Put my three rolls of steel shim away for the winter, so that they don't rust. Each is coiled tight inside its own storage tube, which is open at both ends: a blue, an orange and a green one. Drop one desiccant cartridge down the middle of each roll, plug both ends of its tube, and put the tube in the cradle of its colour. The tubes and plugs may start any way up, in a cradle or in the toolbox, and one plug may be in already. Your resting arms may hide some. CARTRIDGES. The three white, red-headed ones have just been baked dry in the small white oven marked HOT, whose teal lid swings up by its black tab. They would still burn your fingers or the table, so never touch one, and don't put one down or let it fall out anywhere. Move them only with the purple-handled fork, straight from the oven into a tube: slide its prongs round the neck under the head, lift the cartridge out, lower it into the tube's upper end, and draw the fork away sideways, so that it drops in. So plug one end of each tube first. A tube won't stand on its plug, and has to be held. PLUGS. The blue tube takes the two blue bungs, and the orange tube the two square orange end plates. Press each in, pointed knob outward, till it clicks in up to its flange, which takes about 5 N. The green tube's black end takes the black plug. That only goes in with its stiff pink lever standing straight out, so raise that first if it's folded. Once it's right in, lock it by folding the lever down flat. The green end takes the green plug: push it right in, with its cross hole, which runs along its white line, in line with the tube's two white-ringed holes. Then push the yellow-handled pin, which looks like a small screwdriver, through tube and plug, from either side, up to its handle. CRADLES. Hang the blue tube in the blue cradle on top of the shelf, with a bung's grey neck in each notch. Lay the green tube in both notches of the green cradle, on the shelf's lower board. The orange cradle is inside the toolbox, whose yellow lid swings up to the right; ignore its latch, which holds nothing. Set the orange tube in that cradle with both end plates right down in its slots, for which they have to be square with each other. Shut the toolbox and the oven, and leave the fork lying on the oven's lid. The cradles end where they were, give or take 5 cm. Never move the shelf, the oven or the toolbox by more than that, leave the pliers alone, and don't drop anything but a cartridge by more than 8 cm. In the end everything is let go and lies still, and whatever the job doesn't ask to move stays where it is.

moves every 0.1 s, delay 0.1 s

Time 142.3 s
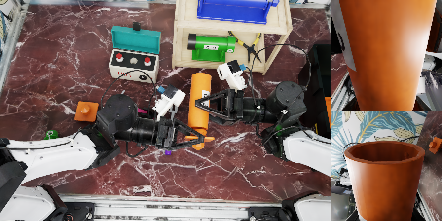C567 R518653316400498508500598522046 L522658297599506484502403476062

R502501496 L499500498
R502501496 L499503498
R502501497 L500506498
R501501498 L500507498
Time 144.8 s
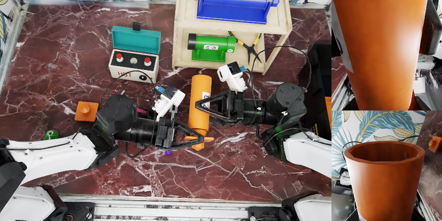C567 R518654316400498508500598521046 L522658297599506484502403476062

L502500502
L501502501
L501502500
L501502499
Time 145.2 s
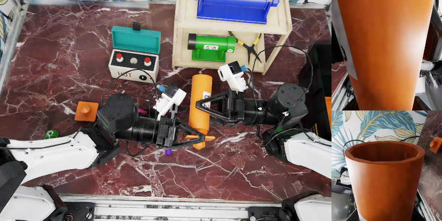C567 R518653315400498508500598522046 L522657297599506484502403476062

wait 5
R499501503 L499500499
R498501506 L498500498
R498501506 L499499499
R497501507 L500499499
R497499506
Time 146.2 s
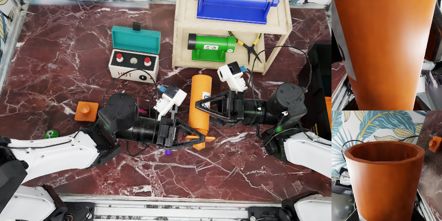C567 R518654316400498508500598521046 L522658297598507484503403477062

R498497506 L499498500
R499496505 L500497501
R499496504 L500496501
R499497502 L501494501
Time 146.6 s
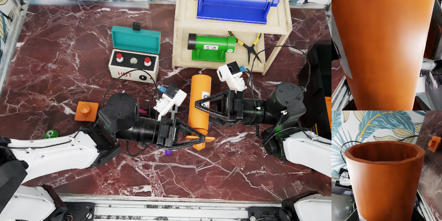C567 R518654316400498508500598520046 L522658297598507484503403477062

R499498500 L500492501
R500498499 L499494500
R501498499 L497496498
R501498498 L497497498
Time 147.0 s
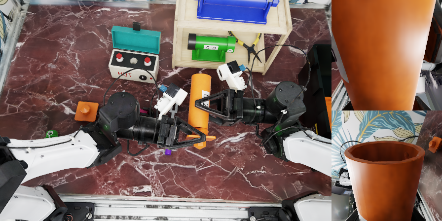C567 R518654316400498508500598520046 L523658297598507484503403478062

R501498497 L497497497
R501498497 L497500498
R501499497 L497501498
R501499498 L498502499
R501499499 L499503500
R500500500 L500502501
R500500501 L501503502
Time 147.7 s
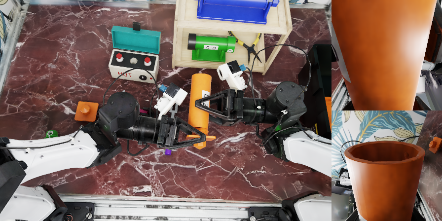C567 R518653316400498508500598521046 L523657297598507483503403477062

R499500502 L501502502
R499500503 L502499503
R499500503 L501496502
R499500503 L501494502
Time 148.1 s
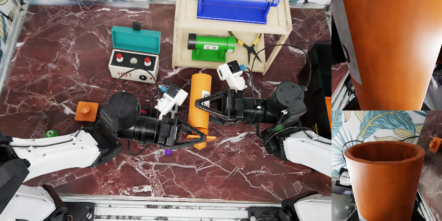C567 R518653316400498508500598521046 L523658297598507483503403478062

R499500503 L500494502
R499500503 L500493501
R499500501 L499493500
L497493499
R500498499 L497495499
R501498499 L498497499
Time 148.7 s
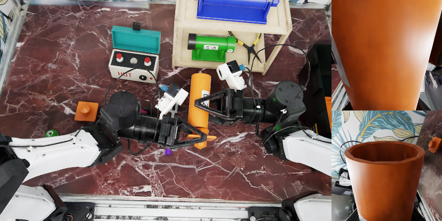C567 R518654317400498508500598520046 L523658297598507483503403478062

R501498499 L499499500
R501499498 L499499501
R501498497 L499499501
R501498497 L499498500
R501499498
R501498498 L499498501
R501498497 L499498501
R501499497
R501499498
R500501498
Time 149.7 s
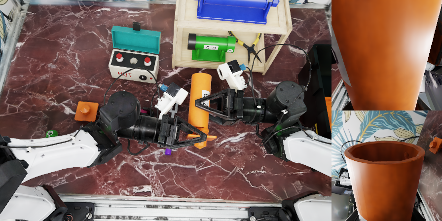C567 R518653316400498508500598521046 L523657297598507483503403477062

R500502498
R500502499
R501502499
R501502499
R500502499
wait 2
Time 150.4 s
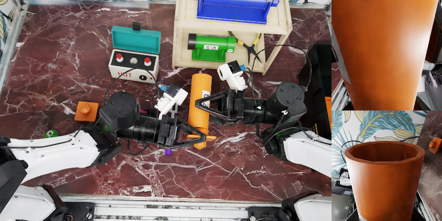C567 R518653316400498509500598521046 L523657297598507483503403477062

hold
R500501501 L498501498
R499501501 L496502496
L496503496
R500501499 L497504496
R501501498 L497505495499502501490
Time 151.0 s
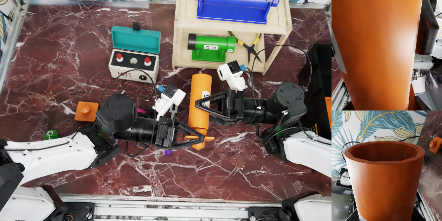C567 R518653316400498508500598521046 L522657297599505484501403476062

R501500498 L498506495498502502490
R501499499 L498505496498502502490
R501497498 L500504498
R502497497 L501504499498502502490
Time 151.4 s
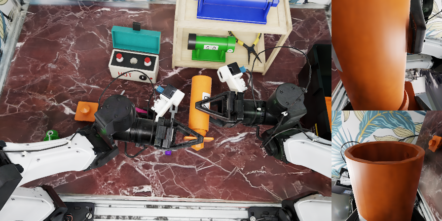C567 R518654315400498508500598520046 L521657296599505484501403475062

R502497496 L501505499498502502490
R502498496 L502505500498501502490
R501499496 L503504501498501502490
R501499496 L503504502
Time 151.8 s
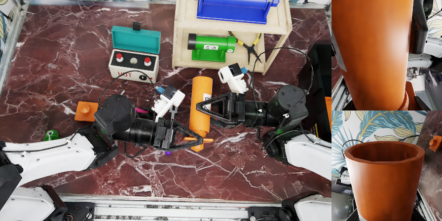C567 R519653314400498508500598521046 L521656296598505483500403475062

R501499497 L503504502
R501500498 L503504503
L503504503
R500500498 L503504504
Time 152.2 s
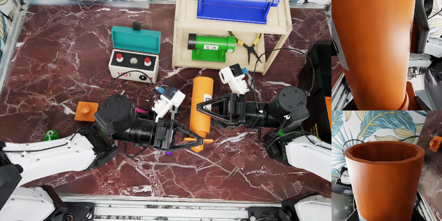C567 R519653314400498509500598522046 L521656295598505482500403475062

R500500498 L503504503
L503504503
L502503503
R500501498 L502502502
hold
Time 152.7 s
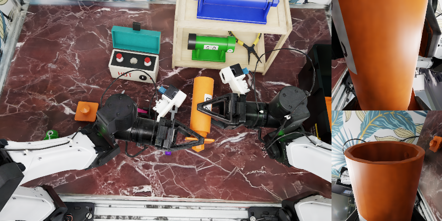C567 R519653314400498509500598522046 L522657296598506482502403477062

hold
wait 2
L499499504
R499501498 L499499508501499500490
R499501498 L500498509
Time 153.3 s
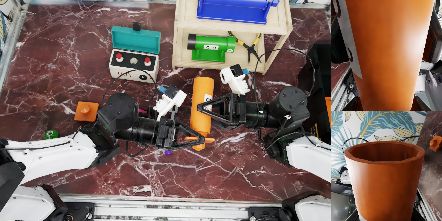C567 R519653314400498509500598521046 L522658296598507482503403477062

R499501497500499500490 L499497509
R498501497 L498496510501499499490
R498501497500498500490 L498496511
R498501496 L499495513502498498490
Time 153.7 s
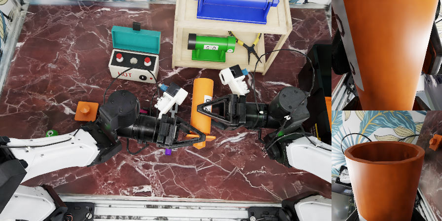C567 R519654313400498509500598521046 L522658297598507482503403478062

R498501495 L499494516502497498490
R498501495500497500490 L499493518503496498490
R498501494500497500490 L499492520503495498490
R498501493500496500490 L499492519503494498490
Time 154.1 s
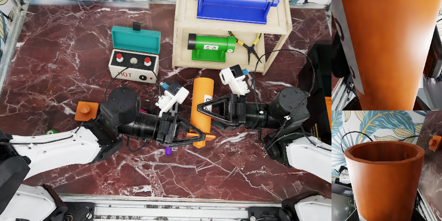C567 R519654314400498509500598521046 L523658298598507479502402478062

R498501493500496500490 L499492519503494498490
R498501492500496500490 L499492518503493498490
R498501492500496500490 L499492518503493498490
R498501492500495500490 L499492518504493498490
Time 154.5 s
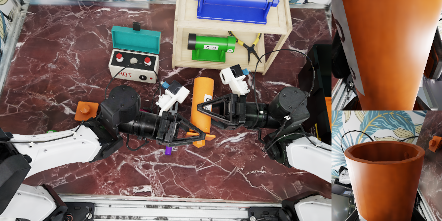C567 R519654314401498510500598521046 L522658298597507478502402479062

R498501492500495500490 L499492518504493498490
R498501492500496500490 L499493517503493498490
R498502493499496500490 L499494512503495498490
R498502494499496500490 L500494512503495498490
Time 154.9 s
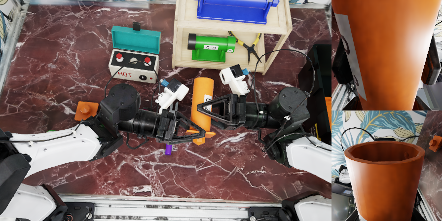C567 R519653314400498509500598521046 L522657299598507479502402478062

R499501496500497500490 L500496508502496499490
R499501498500498500490 L501497503501497499490
R500501499 L500498501501498499490
R500500500500499500490 L500500498500499500490
L500500498
hold
L500500498500499500518
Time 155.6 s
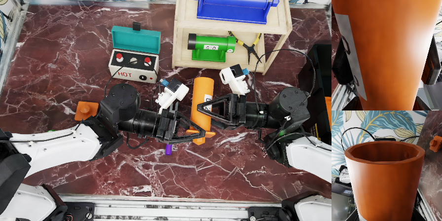C567 R519653314400498509500598522046 L522657299598507479502402478062

L500500498500499500518
L500500498500499500516
R501499507500503500490 L499500490499504500500
R501498510500506500490 L499501486498506500500
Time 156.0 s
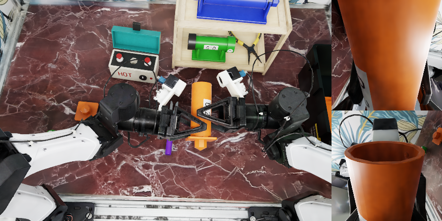C567 R519654311400498503499598521046 L523657303599507487504403477079

R501498511500506500490 L499501486498507500500
R501498510500505500490 L494503489498506501500
R501497508501504501490 L489504494498504501500
R500497506501503501490 L482504497498503501500
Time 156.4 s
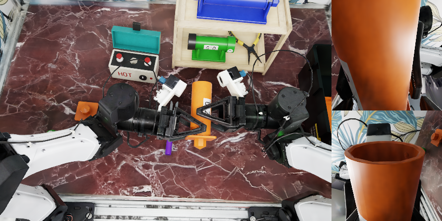C567 R519654312400498505499598520046 L522655302599506484502403476079

R500497504 L475507499498502502500
R498501514508504499490 L470510500497499504500
R496505524515506498490 L468513500497497506500
R495508532521509497490 L481520498497493511460
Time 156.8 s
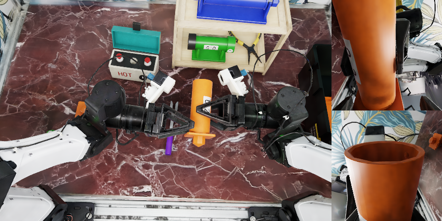C567 R519655314400499508501597523046 L515654304599505486501403475079

R495510535524510496490 L495528496497489516460
R496509535526510495490 L503538495497486521479
R496506534527510495490 L504544497498483524500
R496505534528510494490 L501548499499482526500
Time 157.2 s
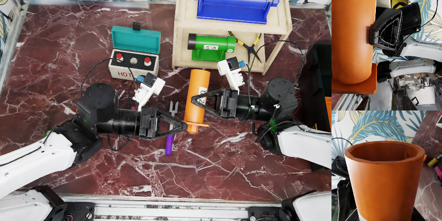C567 R517659324401502517508591540046 L513655303599514496513404473039

R497507532527510494490 L498548502501481528500
R496507530527509493490 L496546502503482528500
R496507528527508493490 L494542502505483529500
R497503528528508493490 L493536502507484528500
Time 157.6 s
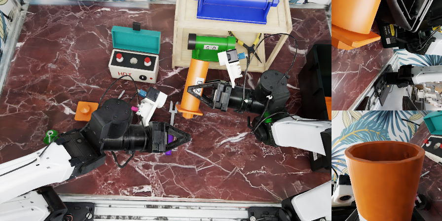C567 R517663334404504528520579558046 L514666300593536511537411474039

R497502528528508493490 L492532503509485528500
R497501526528508493490 L491530502510485528500
R497500526528508492490 L489530502511485529500
R497499524528508492490 L489531503511485529500
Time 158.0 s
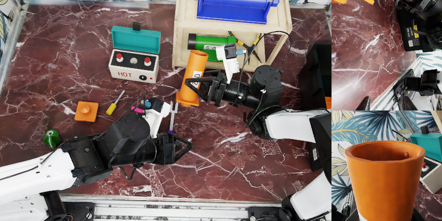C567 R517666343408506538533562571046 L514672298581553524558424472039

R497498523529507492490 L487533504511485530500
R497499521528507491490 L486533505512484529500
R497499520528507491490 L485531505513484528500
R497498518528507490490 L484530507514483527500
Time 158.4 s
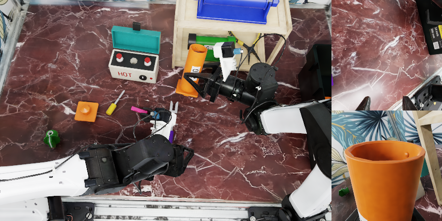C567 R517669350412507547545541579046 L515678296564566539576443470039

R497497517528507490490 L483529508515482526500
R498498515528507489490 L481528510516482525500
R499499514527507489490 L478527511517482525500
R499496510521504493490 L476526513517482523500
